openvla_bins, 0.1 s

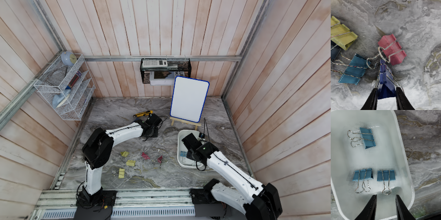R 176 256 807, 14 29 95, 95 24 -21, 33. L -94 157 966, 4 23 97, 100 4 -5, 25. Camera 895, 0 -63 -78

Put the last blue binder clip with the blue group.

128 128 128 128 128 128 89 127 128 127 127 128 128 0
